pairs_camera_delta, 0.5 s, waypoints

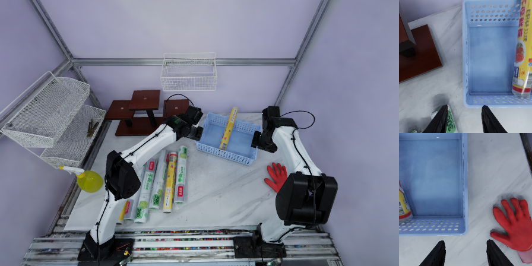R 287 64 757, 11 36 92, 93 28 -22, 46. L -22 -1 826, 20 8 98, 93 28 -21, 43. Camera 793, 0 -63 -78

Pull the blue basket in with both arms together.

R: position x=+16 y=+25 z=+89 rotation rx=+0.1 ry=-0.1 rz=-0.3 grip=-7 | L: position x=+19 y=+8 z=+88 rotation rx=+0.0 ry=-0.3 rz=-0.4 grip=-1
